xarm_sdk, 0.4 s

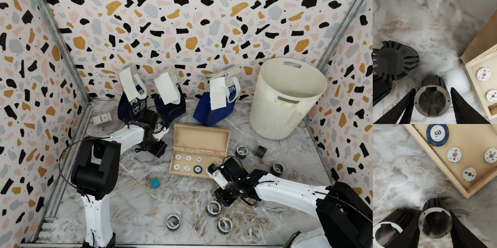R 225 -103 26, 25 22 -94, 67 -74 0, 50. L 424 173 26, 28 -18 -94, -53 -85 0, 64. Camera -109 53 868, 63 -1 -78, 0 -100 2
right.set_servo_cartesian([225.2, -102.7, 25.7, 179.9, -19.6, 42.3])
right.set_gripper_position(458)
left.set_servo_cartesian([423.9, 172.8, 25.5, 180.0, -19.2, -32.2])
left.set_gripper_position(591)

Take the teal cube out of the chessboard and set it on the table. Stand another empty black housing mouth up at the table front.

right.set_servo_cartesian([226.2, -102.8, 18.7, 179.9, -19.1, 42.2])
right.set_gripper_position(330)
left.set_servo_cartesian([425.4, 172.6, 25.1, 180.1, -19.4, -32.3])
left.set_gripper_position(596)
